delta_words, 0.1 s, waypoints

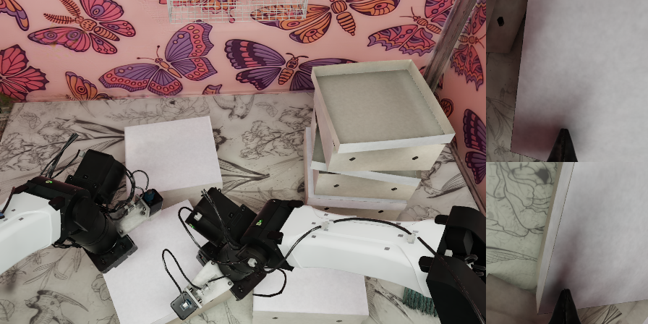R -33 715 317, -32 93 18, -65 -35 67, 0. L -216 714 361, 9 97 21, 66 10 -74, 0. Camera 803, 1 78 62, 100 -1 0

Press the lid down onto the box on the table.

R right 18 up 16 near 9 tipnear 9 cw 4 tipright 2 L left 9 up 21 near 20 tipnear 3 ccw 7 tipright 5
